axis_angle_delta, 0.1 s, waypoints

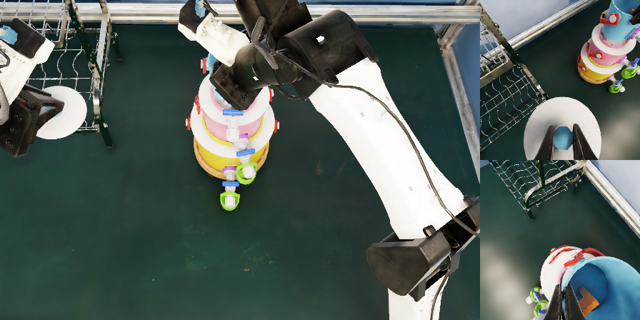R 405 -5 300, 40 47 -79, 82 -57 7, 5. L 338 227 331, 59 -43 -68, -62 -78 -4, 19. Camera -4 4 866, 43 -6 -90, -3 -100 5

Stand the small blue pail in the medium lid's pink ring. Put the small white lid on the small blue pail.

right position: -0.2 -0.2 -1.1; rotation: 0.84 -0.12 0.53 0.6; gripper: 0.0
left position: 0.0 0.1 0.0; rotation: -0.81 0.46 0.36 0.3; gripper: 0.7
